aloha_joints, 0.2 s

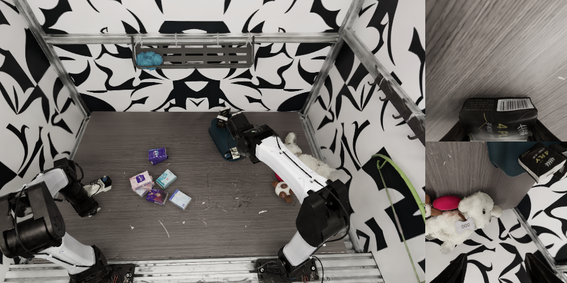R joints 27 94 84 -58 41 -81, 378 -245 207, 53 -47 -70, 85 28 45, 62. L joints 24 94 51 -47 0 72, 237 412 13, 0 0 -100, -73 -68 0, 55. Camera -117 -31 879, 61 -4 -79, -4 -100 2
[0.423, 1.633, 0.891, -0.817, 0.007, 1.253, 0.63, 0.463, 1.642, 1.467, -1.015, 0.715, -1.421, 0.71]

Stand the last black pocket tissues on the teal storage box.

[0.422, 1.632, 0.890, -0.816, 0.007, 1.253, 0.50, 0.463, 1.643, 1.467, -1.015, 0.715, -1.421, 0.71]
